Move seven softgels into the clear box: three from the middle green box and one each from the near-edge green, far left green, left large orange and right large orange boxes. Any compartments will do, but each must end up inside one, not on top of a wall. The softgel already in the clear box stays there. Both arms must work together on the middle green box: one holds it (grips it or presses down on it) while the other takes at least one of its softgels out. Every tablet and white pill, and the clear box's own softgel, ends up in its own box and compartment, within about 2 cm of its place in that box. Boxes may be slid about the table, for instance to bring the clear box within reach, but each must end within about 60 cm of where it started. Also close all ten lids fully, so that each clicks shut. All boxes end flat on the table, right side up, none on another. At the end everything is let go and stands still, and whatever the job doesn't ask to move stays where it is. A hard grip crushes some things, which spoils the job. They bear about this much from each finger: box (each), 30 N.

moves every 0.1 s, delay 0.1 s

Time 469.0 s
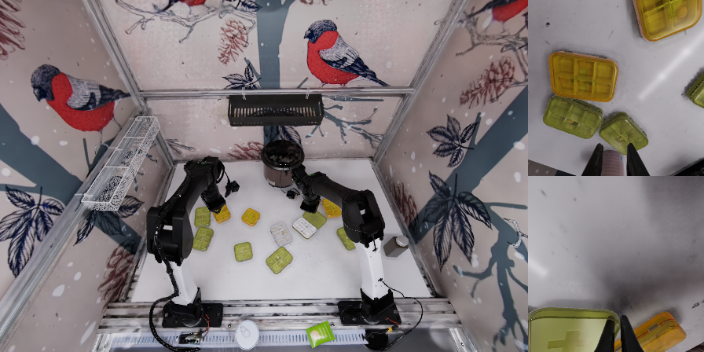C550 R554716376534592520543466584004 L448693362504600496565494424019

R497446512534500481500
R495446513535500481500
R494446513536501482500
R493447512537501482500
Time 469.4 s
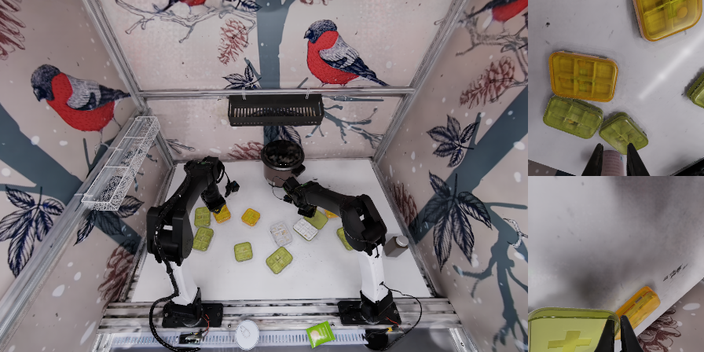C550 R553712374552576540528441575004 L448693362504600496565494424019

R492447509537501483500
R489451507536500484500
R488455505535500486500
R487461505531500490500
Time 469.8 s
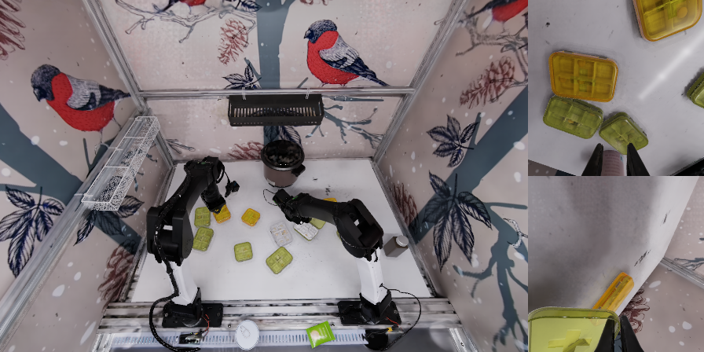C550 R551709372563551558510420559004 L448693362504600496565494424019

R487467505526500493500
R488475506520500497500
R490483506515500499500
R492489505511500501500
